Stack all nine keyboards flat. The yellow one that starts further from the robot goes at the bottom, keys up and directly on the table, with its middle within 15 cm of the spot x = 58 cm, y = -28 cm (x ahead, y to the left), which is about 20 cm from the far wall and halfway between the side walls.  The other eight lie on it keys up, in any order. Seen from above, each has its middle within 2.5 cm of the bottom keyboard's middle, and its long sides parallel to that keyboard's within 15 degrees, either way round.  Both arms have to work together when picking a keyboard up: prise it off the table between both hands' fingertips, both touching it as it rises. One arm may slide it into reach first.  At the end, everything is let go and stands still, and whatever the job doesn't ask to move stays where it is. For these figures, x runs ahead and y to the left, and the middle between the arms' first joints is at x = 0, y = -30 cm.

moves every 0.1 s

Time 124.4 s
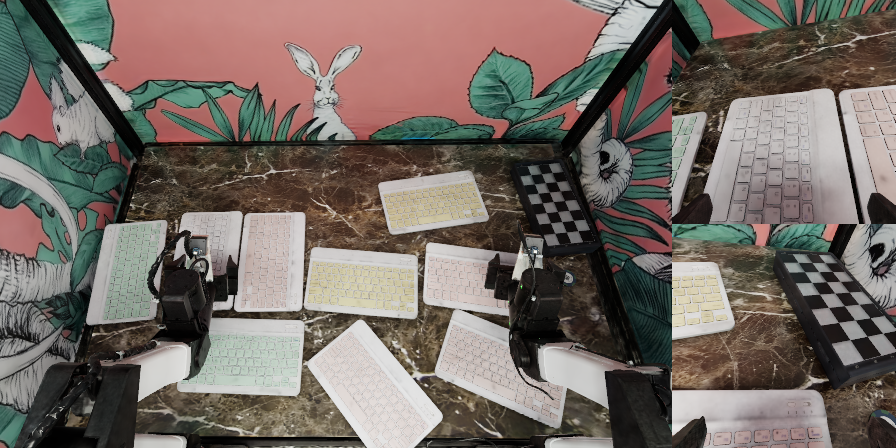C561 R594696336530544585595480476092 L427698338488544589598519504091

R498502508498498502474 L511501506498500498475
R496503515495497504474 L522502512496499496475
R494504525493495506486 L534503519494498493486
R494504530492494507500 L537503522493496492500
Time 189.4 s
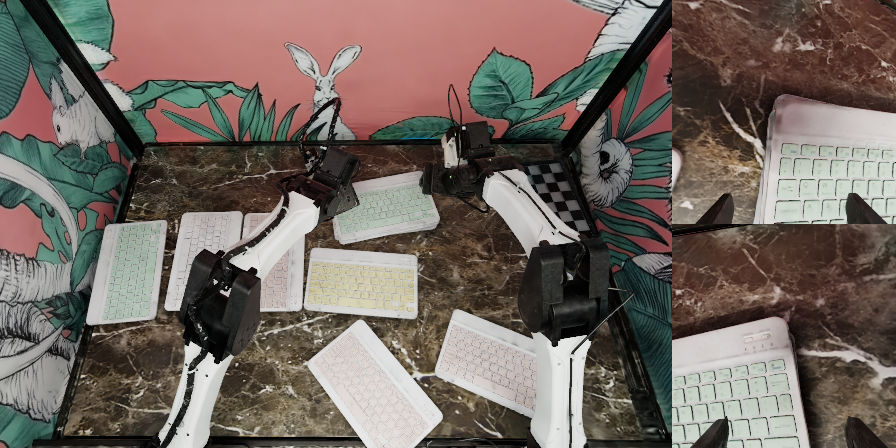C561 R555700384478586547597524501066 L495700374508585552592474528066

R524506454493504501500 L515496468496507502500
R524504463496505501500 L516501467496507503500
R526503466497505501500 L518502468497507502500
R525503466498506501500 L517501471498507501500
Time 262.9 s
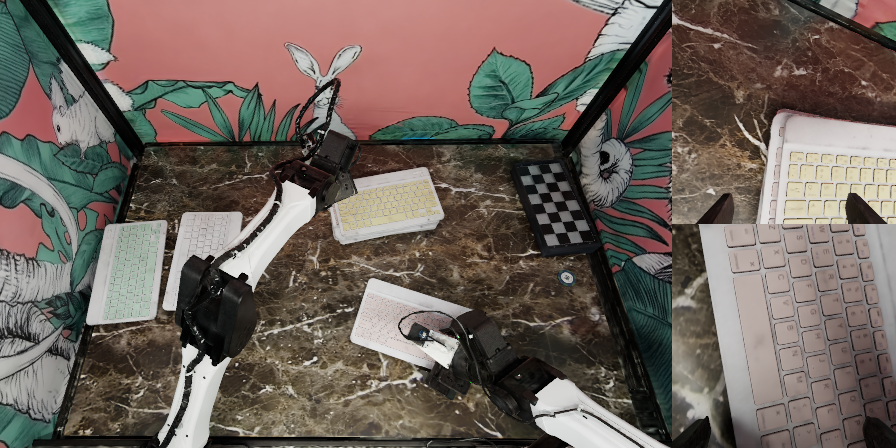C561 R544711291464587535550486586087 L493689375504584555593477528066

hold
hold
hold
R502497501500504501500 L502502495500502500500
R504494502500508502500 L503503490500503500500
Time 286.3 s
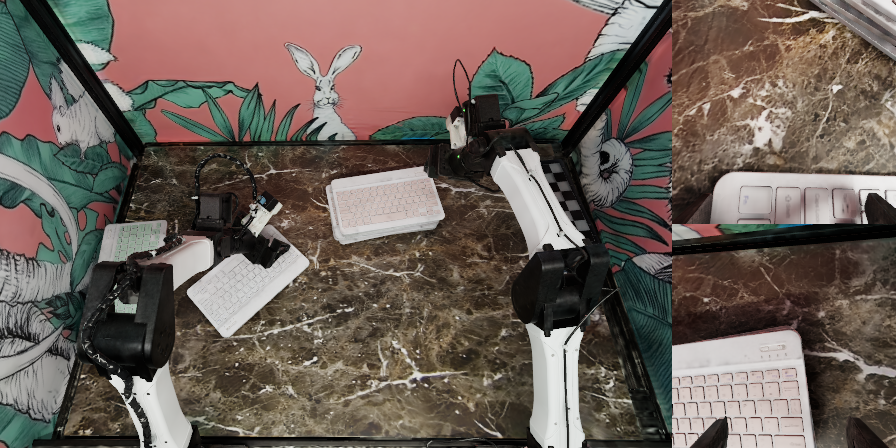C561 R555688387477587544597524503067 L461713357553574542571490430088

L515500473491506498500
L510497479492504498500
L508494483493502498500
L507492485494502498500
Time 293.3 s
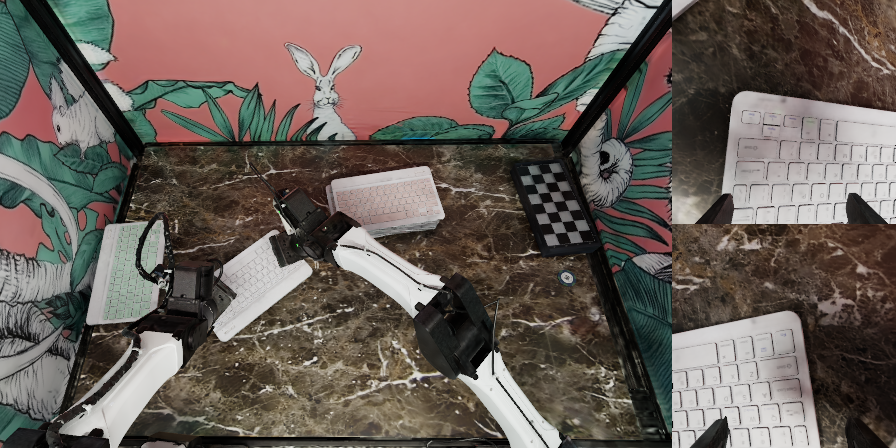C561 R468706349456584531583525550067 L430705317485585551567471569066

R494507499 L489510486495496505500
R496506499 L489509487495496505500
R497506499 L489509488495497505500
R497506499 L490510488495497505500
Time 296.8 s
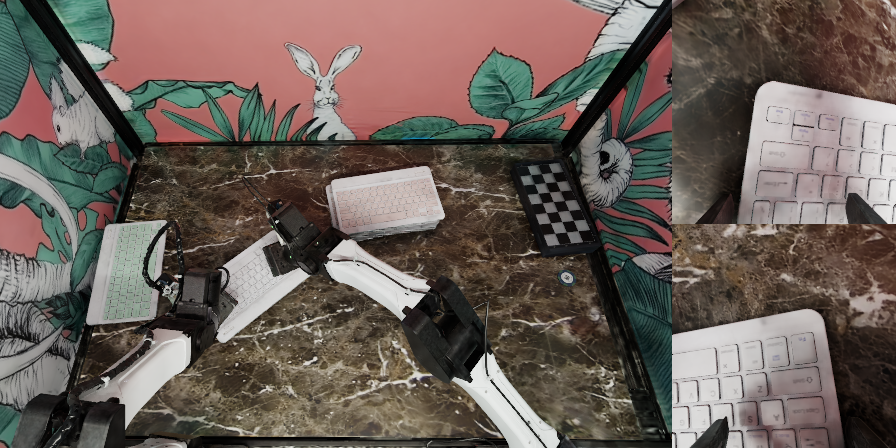C561 R464712347454582534582525552067 L428713315480586546565477572066

R487522459486491499500 L523495515506506489500
R484510465489491502500 L520489518508505491500
R481500469491491504500 L519485522510505492500
R480498470492491504500 L519484523510505492500
R479488471493491505500 L519476524511505492500
R477478472493491506500 L518468525511505492500
R478468472493491506500 L518458524511505492500
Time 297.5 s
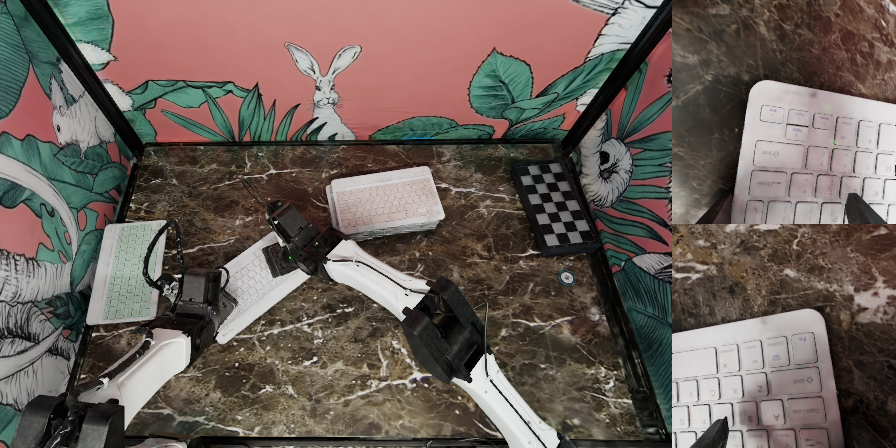C561 R464712346455583533582525552067 L429712315481587545565477572066

R477458474494491506500 L518448525512504492500
R476461476495491507500 L517453526513504493500
R475468476496491508500 L517463526513504493500
R476478475496491508500 L518473526512505492500
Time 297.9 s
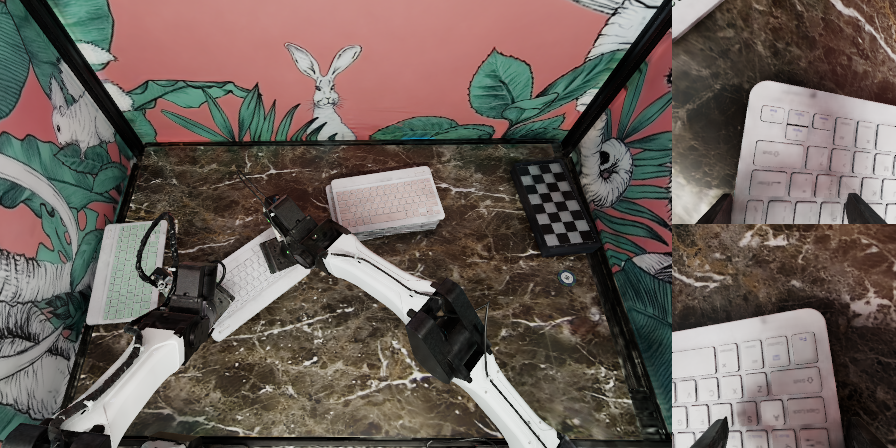C561 R464707346455584532582524551067 L429706315480587545565477572066

R477481475496491508500 L519475526512505492500
R476480475496491508500 L518475526512505492500
R476480475496491508500 L518475527513504492500
R477481476496491508500 L518476526513504492500
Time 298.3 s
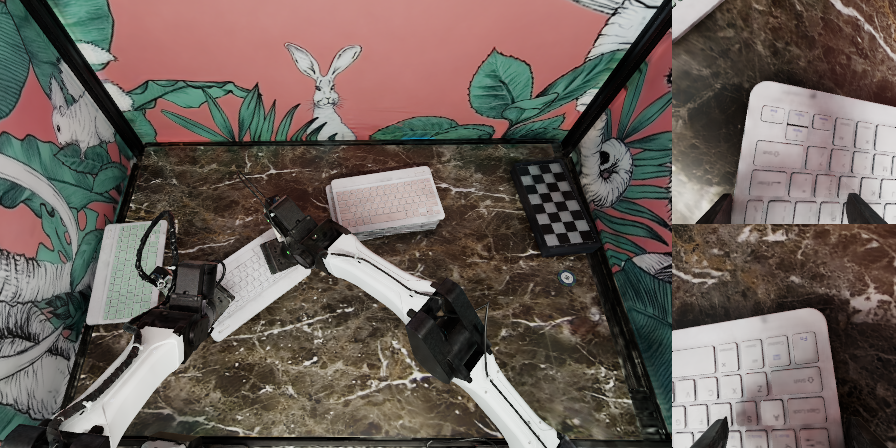C561 R464707346456584531582524551067 L429705315480587545565478572066

R477480478496491508500 L517478526513504493500
R476480478497491509500 L517479525513504493500
R475479479497492509500 L517479525513504493500
R475479479497492509500 L517479525513504493500
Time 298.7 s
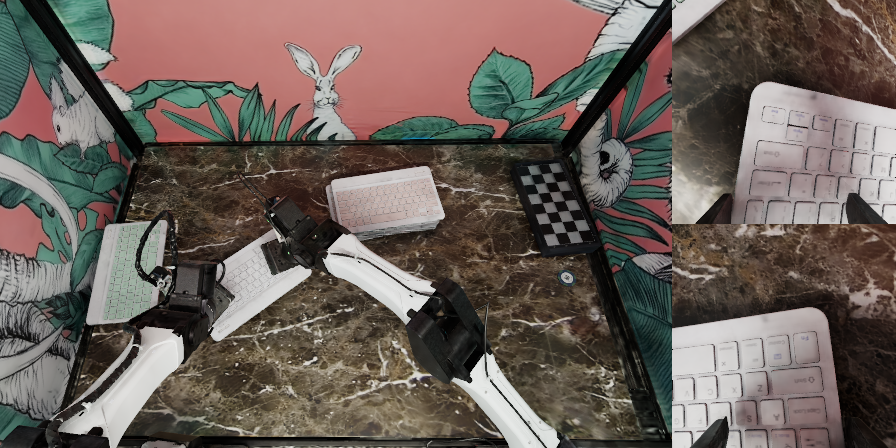C561 R465707345457585530583524551067 L429705315481587545565477572066

R475479479497492509500 L517479525513504493500
R478468480497492509500 L520470525513505492500
R481457480498493510500 L523461526512505492500
R486449481498494510500 L529455527513506492500
R491443481498494511500 L535455529513507492500
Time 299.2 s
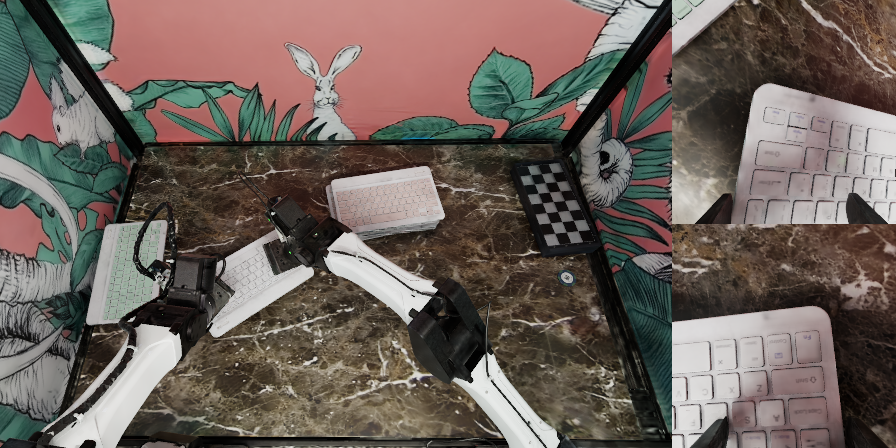C561 R467706345459586530584523550067 L430699316481587546567477571066

R495439481498495513500 L542461528512509491500
R497439480499495514500 L545465527511509490500
R497444479498495514500 L549468527511510489500
R495447480499495515500 L551471528511509489500
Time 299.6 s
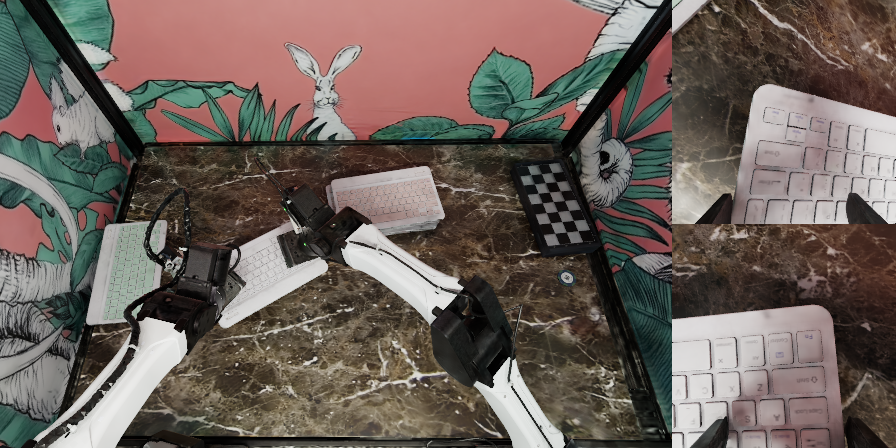C561 R476698345462587531586522545067 L438691319483585549571475566066

R495451481499495516500 L554473530511510488500
R497453481499495516500 L558475531510511487500
R497452484500496518500 L562474533511511487500
R498450487501496519500 L566473535512511486500
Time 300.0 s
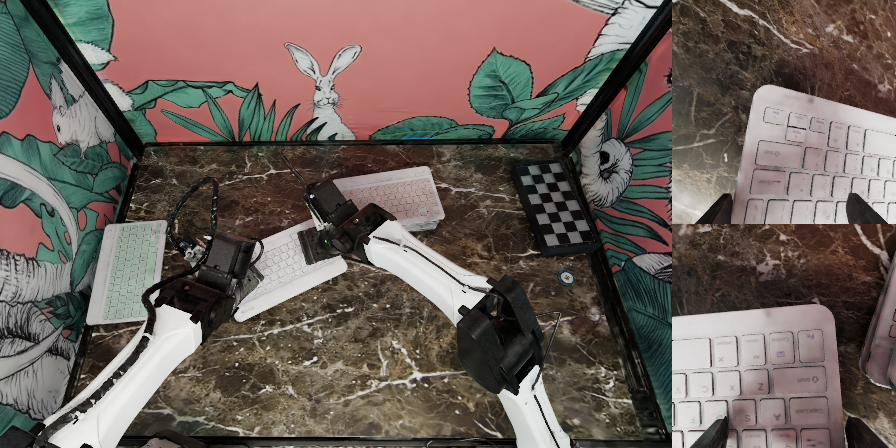C561 R488695345465588531589522539067 L447688322487586550576476561066

R500451490502497519500 L570474536512512486500
R501452492502497519500 L572475537512512485500
R493454492503496520500 L567476534511511485500
R494456495503496520500 L569478534511511485500
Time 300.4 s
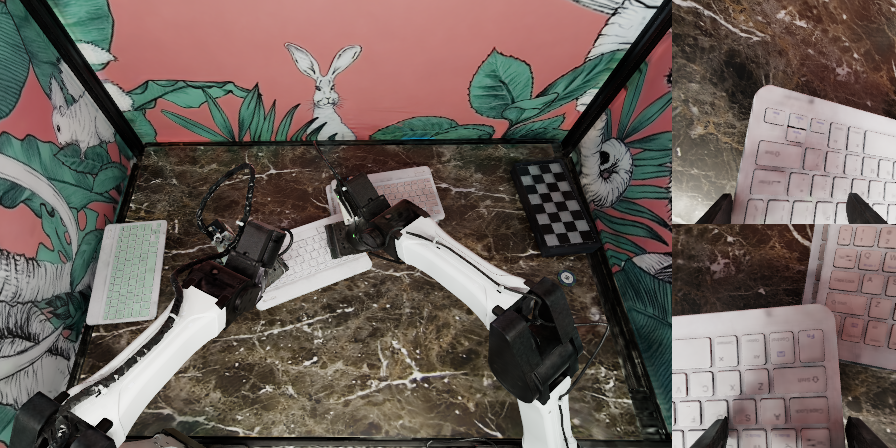C561 R501692346468588534593521531067 L459685327491585551580475555066

R495457497504496520500 L571479534511512485500
R498458499504496519500 L575480534510513485500
R486460497504494519500 L564482529510511485500
R486461499505494519500 L565482529510511485500
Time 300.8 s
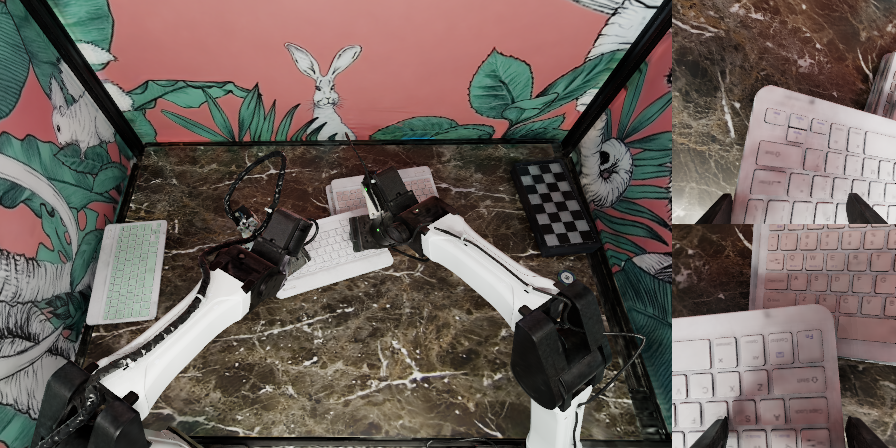C561 R513690348471588537595522524067 L469684332495585553583475549066

R489463501505494519500 L568484530509512485500
R498465504505496519500 L577484533509514485500
R488464502505493518500 L568484528509513485500
R486466504505493518500 L568485527509513485500
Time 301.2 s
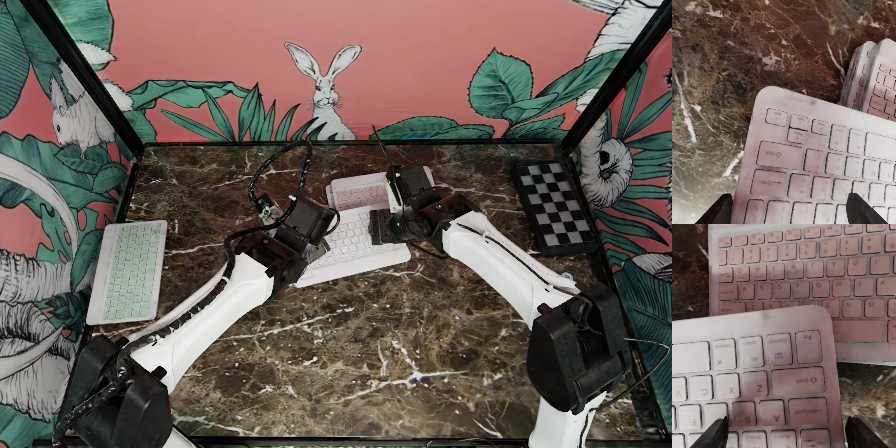C561 R523690351473588540596522517067 L478683338497584554586474545066

R487468507506493518500 L570487529508514485500
R483469504505492518500 L566488526508514485500
R486470505505492518500 L570489526507515485500
R486472509505492518500 L571490527507516485500
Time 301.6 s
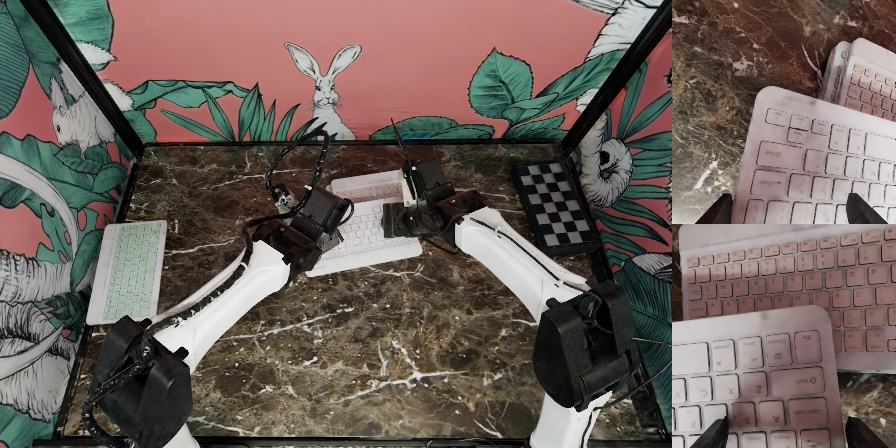C561 R530690355476587542597521511067 L485683344499584555588474540066

R492475516505494518500 L578492534507517485500
R483475511505492518500 L570493525506516485500
R480478512504491517500 L569496522505516486500
R476484518504490517500 L567499525504516486500
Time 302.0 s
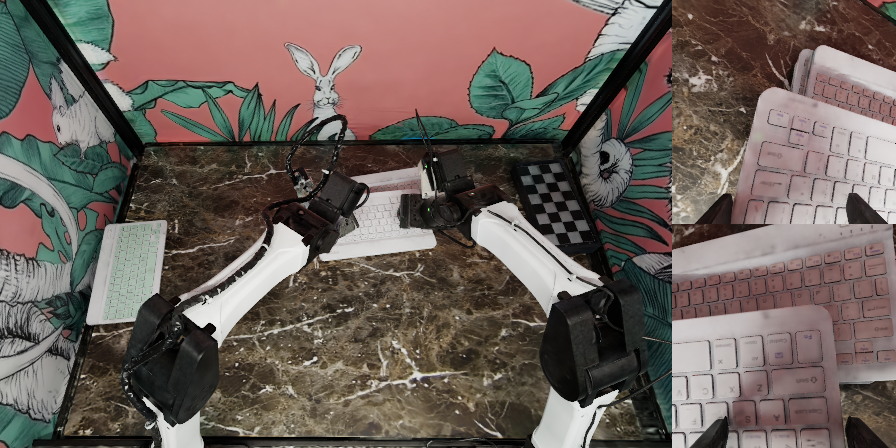C561 R539689360478587545598522505067 L493683352502582557590473535066

R479489528504491517500 L572503533504517486500
R477493531504491517500 L571506532504517486500
R470498532504490517500 L563512531502517487500
R464499532504489517500 L555514529501516487500
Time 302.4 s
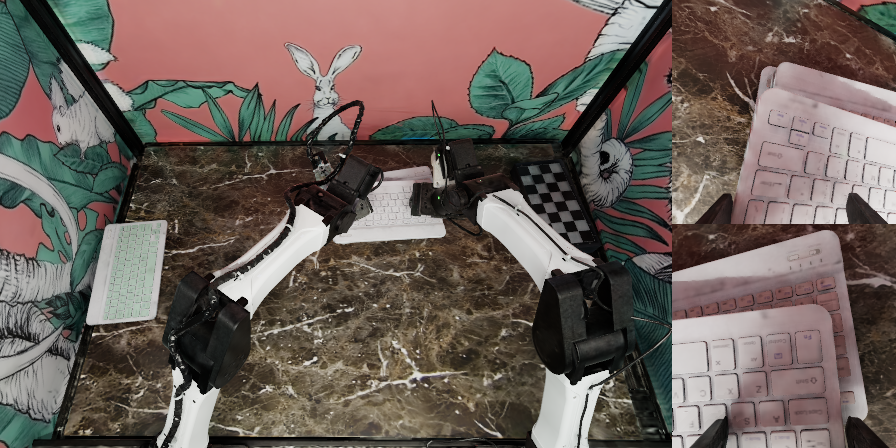C561 R547694370482587546598521499067 L500687364504581558592474530066

R461497532505488517500 L551514527501515487500
R461497527505488516500 L546515521501513488500
R463495521504489514500 L543515513500512489500
R464493517504489514500 L540514508500512489500
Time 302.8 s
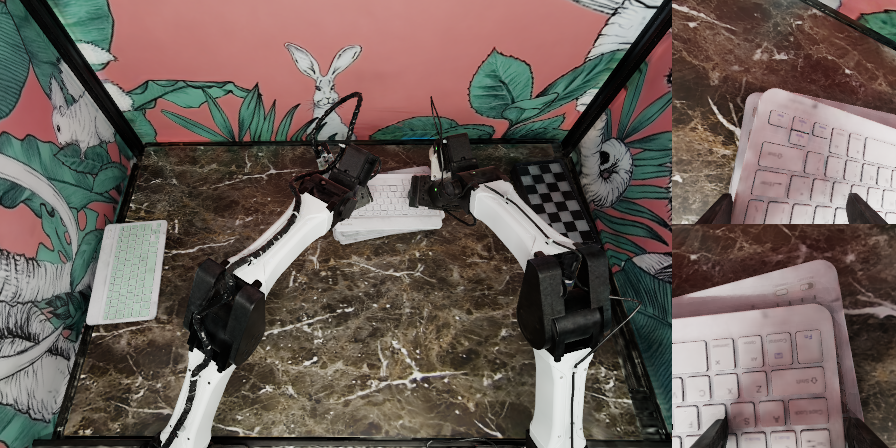C561 R547700378481587546598522499067 L501692373504581558592475529066

R465491515505489513500 L538514505500511489500
R467490511504490513500 L538512502500511489500
R468490509504490513500 L539512502500511489500
R469493508504491513500 L538511503501510489500
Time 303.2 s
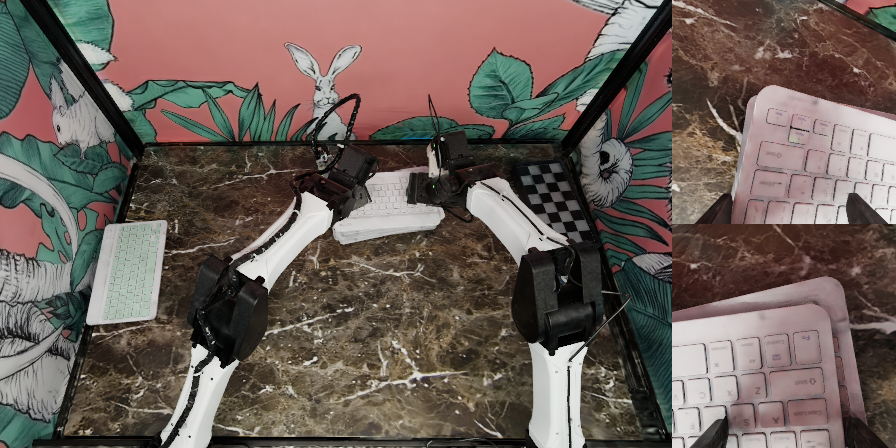C561 R546701380481586547598522500067 L500695374504582557593476529066

R470496507504491512500 L538511503501510489500
R470498507503491512500 L537510503502509489500
R471501506502491511500 L536510504502509489500
R471501504502491511500 L537508504503509489500
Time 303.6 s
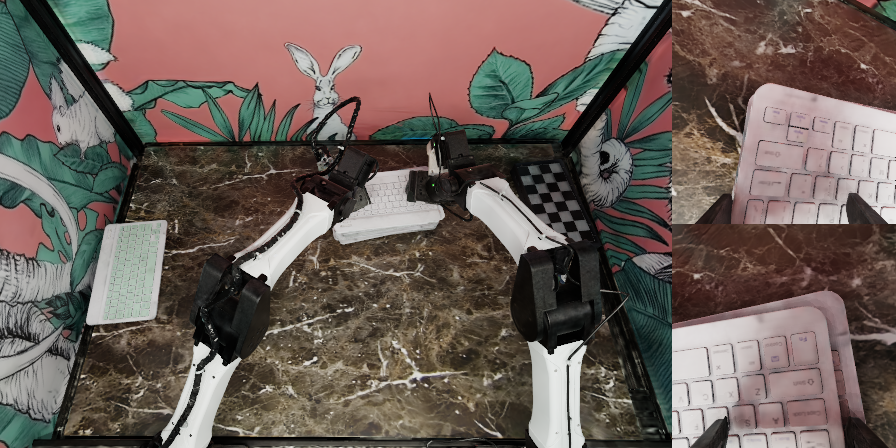C561 R546701382481585549597522500067 L500697374504583556593477529066

R471501502501491511500 L536506504503509489500
R472502500500491511500 L536504503503509489500
R472502499500491511500 L537503503503509489500
R472502498500491511500 L537503503503509489500
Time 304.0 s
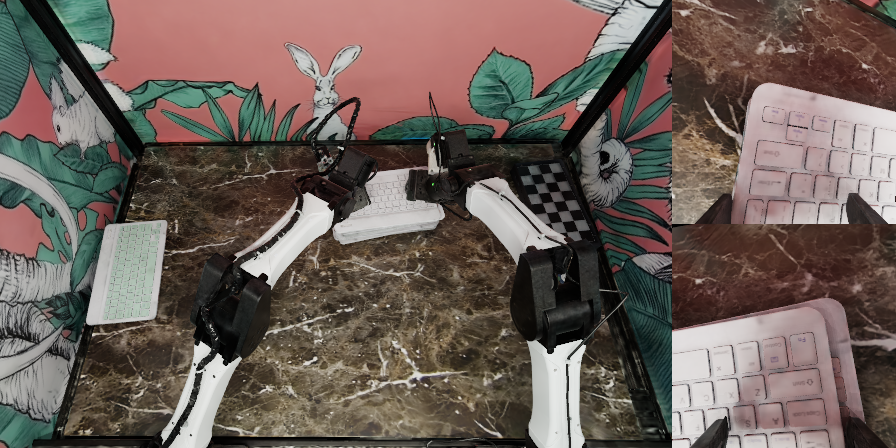C561 R546701383480584550597523500067 L500698374504583556593477529066

R472502498499491511500 L536503503503509489500
R472502497499491511500 L536503503503509489500
R472502497499491510500 L537502503503509489500
R472502497499491510500 L536502503503509489500
R472502497499491510500 L536506503503509489500
R472502497499491511500 L537509503503509489500
R487501501500495507500 L522511504502506493500
R501500505500499503500 L507513504500503498500
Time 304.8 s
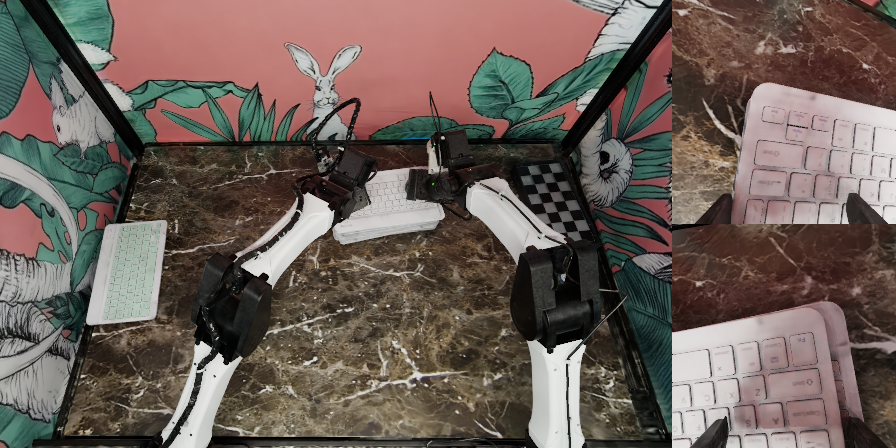C561 R546701384480584551597523500067 L500699374504583556593476529066

R513499507500500502500 L495511502500502499500
R524498509500500501500 L483509500499501501500
R530493509 L476501499
R536489510 L470485498
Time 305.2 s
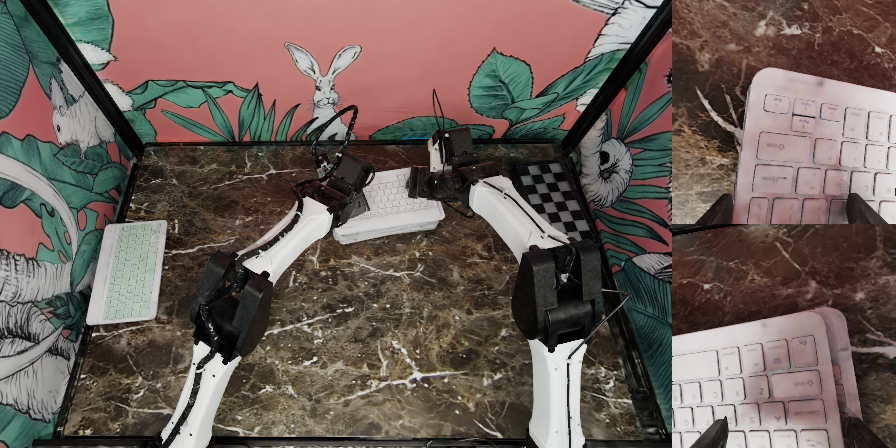C561 R547699384476583550597526503067 L500703373506584553593476527066

R535481508 L472467501
R532475506499503497500 L474459502502498502500
R525482503499503497500 L469470499501499504500
R521490500498502497500 L460483493500500505500
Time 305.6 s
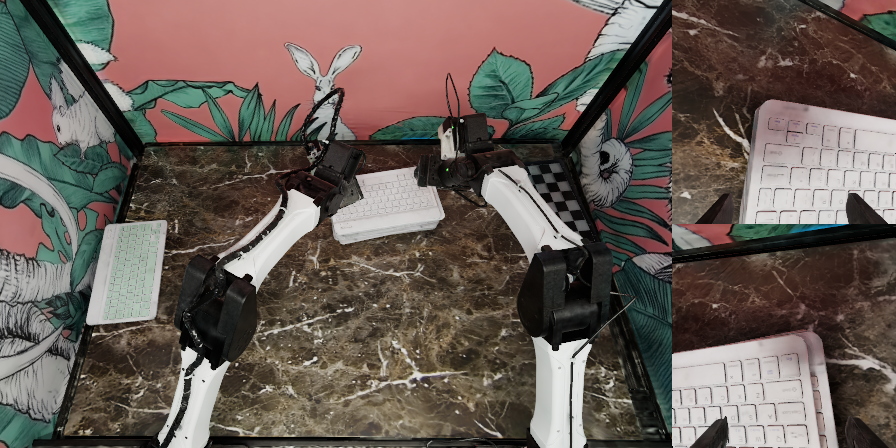C561 R550692387476582552596527503067 L496692374509582557593472525066

R521499498498502497500 L446495489499499507522
R521498499498503497500 L438502490500499507522
R521496502500503497500 L441502494502499506512
R521495502500503497500 L445502495503500505500
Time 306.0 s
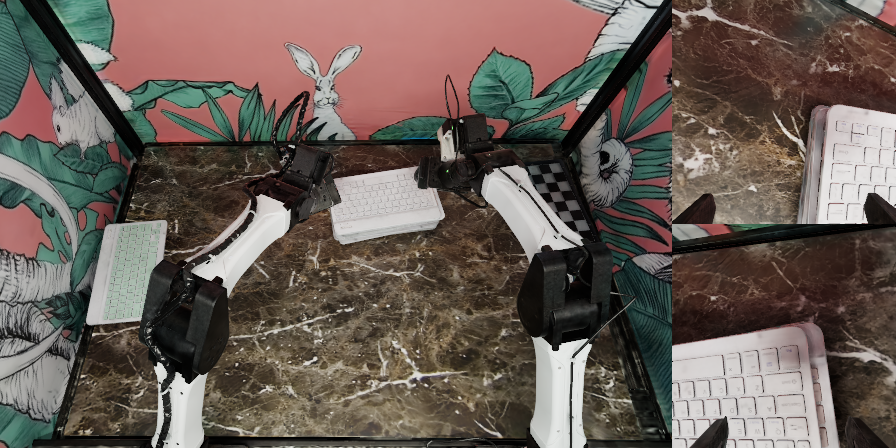C561 R550693385475583550596527503067 L481692370506583556593476527087

R521494503500503497500 L447501495504501505500
R521493503500503497500 L447500495504502505500
R521492504501503497500 L459499497504501504500
R521493504501503497500 L459499497504501504500
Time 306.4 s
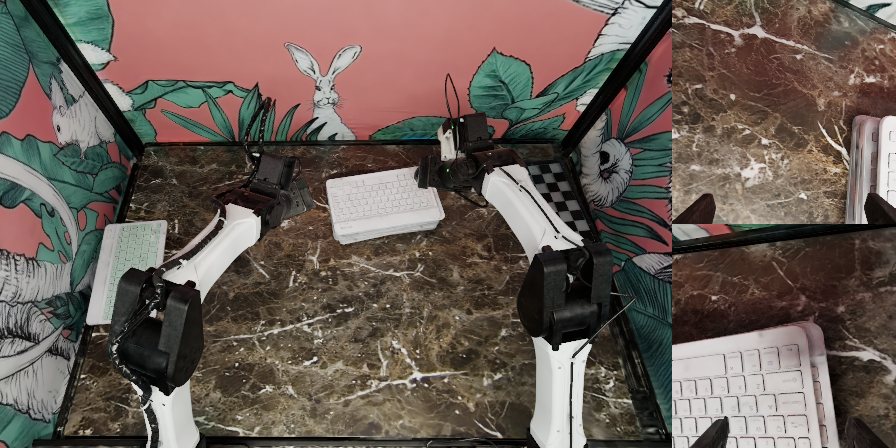C561 R550692385475583549596527503067 L468693369505581558594476526087

R521493504501503497500 L458502495504501505500
R521493504501503497500 L450505491503501505500
R520492504501503497500 L457503494502500505500
R521492505501503497500 L457502495502501505500
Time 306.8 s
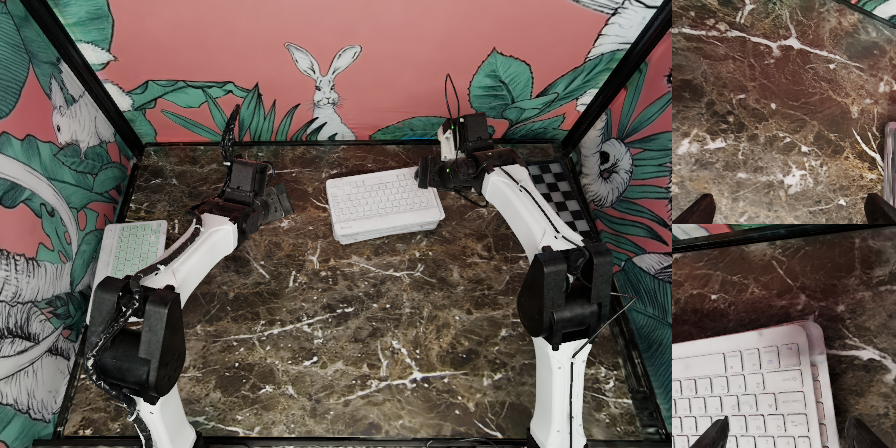C561 R550692385475584549596527503067 L456694368504580560594477525087

R521491505501503497500 L458502494503502505500
R521492504501503497500 L451506489502502505500
R521494504501503497500 L458505491502500505500
R521495503500503497500 L458504493502501505500
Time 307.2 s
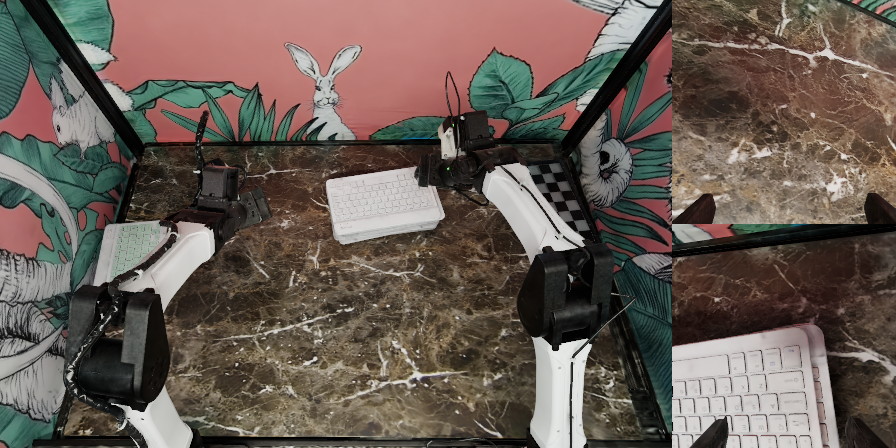C561 R550691385475583550596527503067 L445695366503578562595478524087

R521494503500503497500 L459504492503502505500
R521493504501503497500 L453506489503502505500
R521494504501503497500 L459505490502500504500
R521494504501503497500 L459504491502501504500
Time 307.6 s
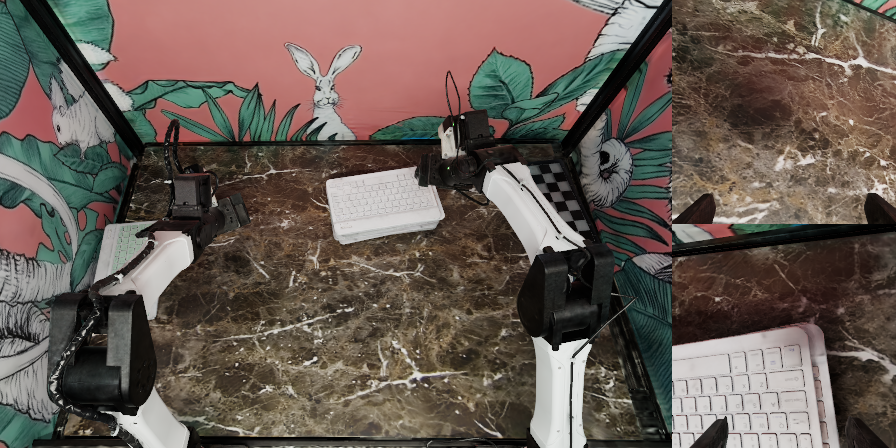C561 R550691385475583549596526503067 L433696365502577564595479523087

R521493504501503497500 L460504491502502504500
R521493504501503497500 L455506488502502505500
R521492504501503497500 L461506489501501505500
R520492504501503497500 L462506489502501505500
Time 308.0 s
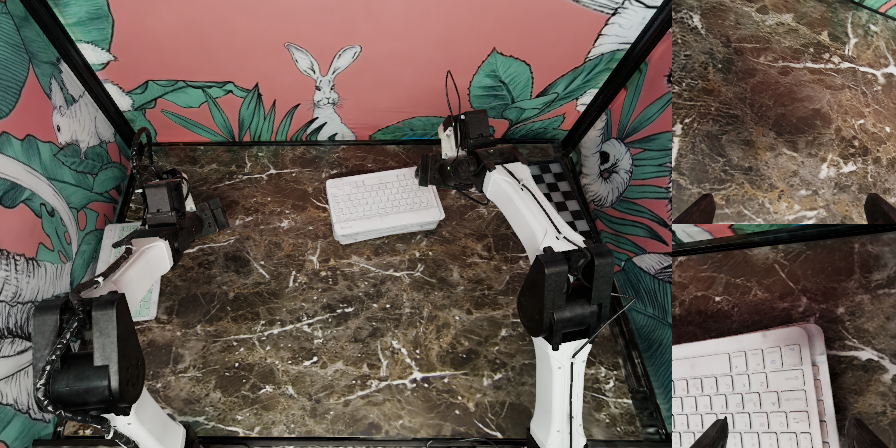C561 R550690385475584549596526503067 L422698363501575566595480522087

R521492504501503497500 L462506489502503504500
R521492504501503497500 L456508487502503504500
R521493504501503497500 L462506488501501504500
R521492504501503497500 L463508488501501504500
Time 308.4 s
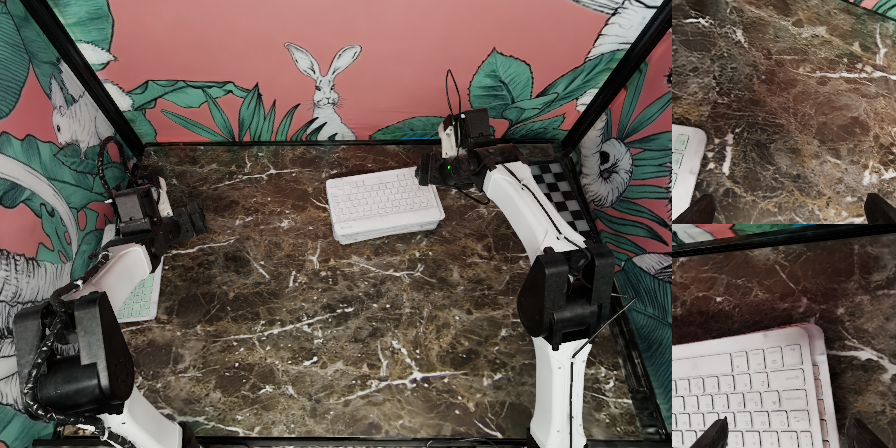C561 R550690385475584549596526503067 L410698362500573568596481521087

R521492504501504497500 L464510488501503504500
R521491504501504497500 L458513486501503504500
R521492504501504497500 L463514486500501503500
R521492505501504497500 L465518486499501503500
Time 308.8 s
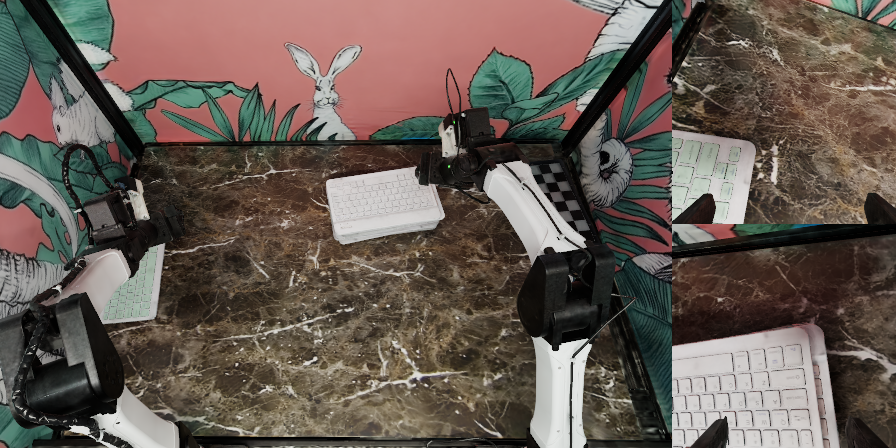C561 R550689385475584549596526503067 L398696361498570572596482520087

R521492504501503497500 L466523485498503503500
R521492504501503497500 L460527484497503502500
R521494504501504497500 L466526485497501502500
R521493504501504497500 L469522487498502502500
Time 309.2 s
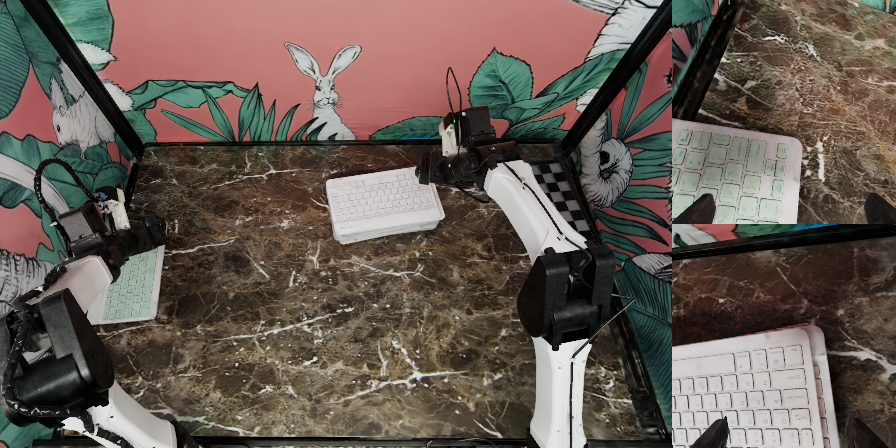C561 R550688385475583549596526503067 L388700357498570572597483520087

R521493504501504497500 L474516492499503502500
R521493504501504497500 L474515493499503502500
R521492504501504497500 L472515492
R521492504501504497500 L477515491499501502500
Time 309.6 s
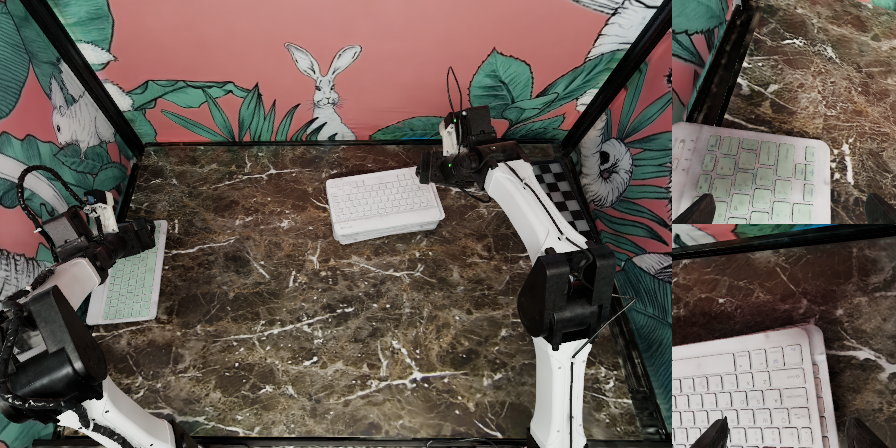C561 R551688385476583549596526503067 L381701357498569573597484517087

R519493504501503497500 L483515492
R515496503500502498500 L485516492
R509498501 L486516493
R502499500 L485515493
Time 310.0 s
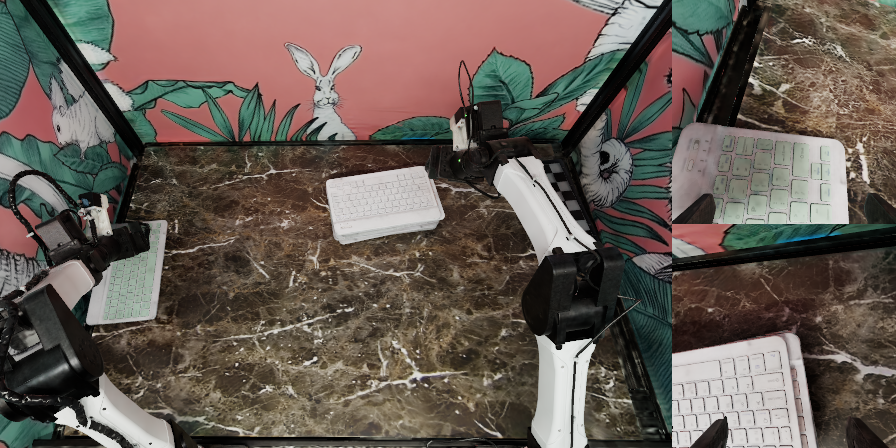C561 R556686387478583551597525501067 L378703356499568573598485516087

R499502499 L485514493
R498502499 L484514492
R498501500 L487514492
R498501500 L490515492
